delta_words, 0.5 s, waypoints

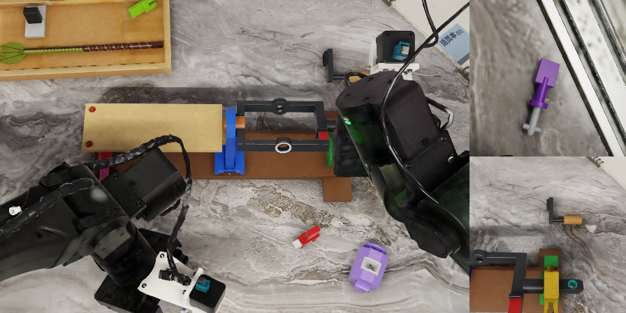R 165 621 291, 0 71 71, 100 0 0, 31. L -64 782 104, 37 85 -37, -45 -19 -87, 37. Camera 834, 2 93 36, 100 -3 0

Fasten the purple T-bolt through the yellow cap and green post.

R right 0 open 1 L right 11 down 8 away 1 tipaway 4 cw 15 tipright 13 open 1
